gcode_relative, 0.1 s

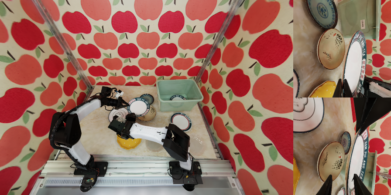R 299 45 148, 86 -12 -49, 46 -22 86, 36. L 393 92 157, 16 -85 -50, -10 -52 85, 5. Camera -53 -54 793, 63 0 -77, 0 -100 0

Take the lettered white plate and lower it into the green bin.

T1 G91 G1 X0.0 Y0.0 Z0.0 A-0.2 B0.0 C0.0 S0.0
T2 G91 G1 X-0.5 Y0.1 Z-0.3 A0.0 B0.2 C0.0 S0.0
